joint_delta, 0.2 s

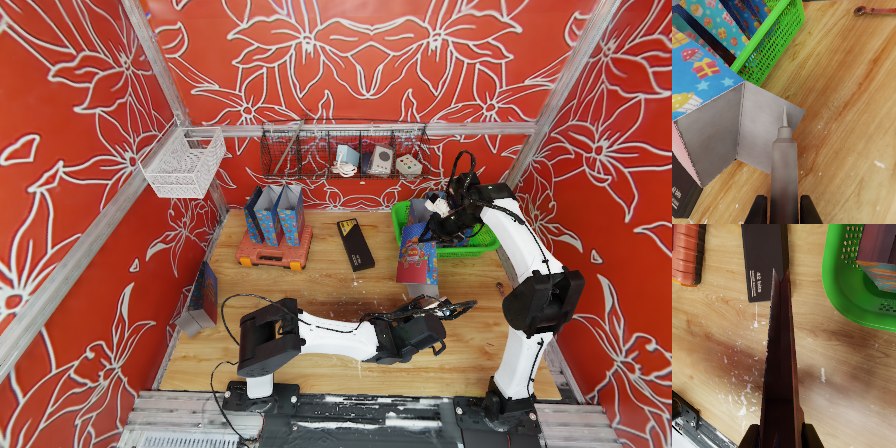R joints 12 112 116 -80 -29 4, 390 -140 229, 13 52 -84, 21 -85 -49, 25. L joints -78 102 64 -1 -40 7, 212 -118 147, 76 -43 -48, -64 -60 -49, 17. Camera -151 72 881, 67 6 -74, 7 -100 -2

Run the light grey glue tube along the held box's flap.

R500500500500500500496 L501506502502501507495
